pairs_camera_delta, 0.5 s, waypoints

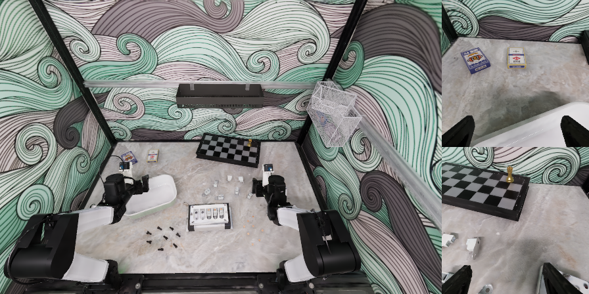R 191 149 897, -8 -34 94, 100 -6 6, 75. L -382 141 887, -2 -35 94, 100 -6 0, 91. Camera 854, 1 -69 -72

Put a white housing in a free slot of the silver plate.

R: position x=-43 y=+7 z=+6 rotation rx=-26.4 ry=+3.1 rz=+4.7 grip=-28
